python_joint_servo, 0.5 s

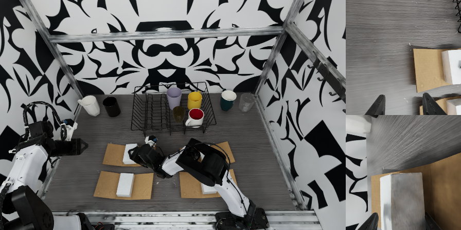R joints 55 127 64 34 5 75, 333 139 36, 58 66 -49, -8 -55 -83, 51. L joints 20 81 60 -44 25 21, 332 349 157, 50 -25 -83, -16 -97 20, 40. Camera -101 -44 868, 62 -3 -78, -9 -100 -3
right.servo_j([0.956, 2.214, 1.110, 0.593, 0.088, 1.306])
right.gripper.move(0.051)
left.servo_j([0.345, 1.411, 1.053, -0.763, 0.428, 0.361])
left.gripper.move(0.040)

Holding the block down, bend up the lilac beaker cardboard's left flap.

right.servo_j([0.935, 2.076, 1.053, 0.566, 0.091, 1.098])
right.gripper.move(0.052)
left.servo_j([0.402, 1.982, 1.200, -0.826, 0.855, 0.467])
left.gripper.move(0.000)
